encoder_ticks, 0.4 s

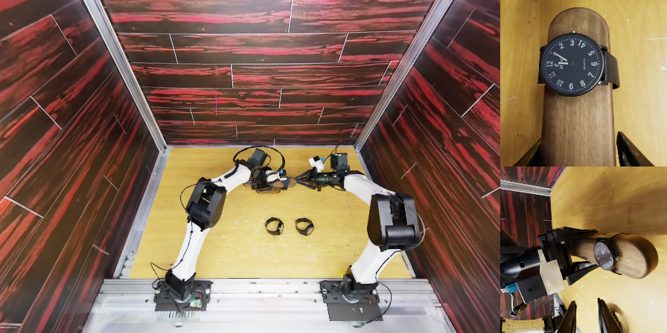R joints 1 104 68 -20 -55 31, 408 -154 145, 29 83 -48, -2 -49 -87, 17. L joints -32 133 106 -32 24 55, 445 -47 63, 19 -59 -79, -97 0 -23, 62. Camera -107 56 889, 62 0 -78, 0 -100 0
2060,3226,2822,1820,1419,2401,17,1686,3564,3256,1688,2323,2677,62

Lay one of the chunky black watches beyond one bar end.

2108,3091,2765,1660,1666,2509,46,1688,3547,3253,1685,2330,2679,89
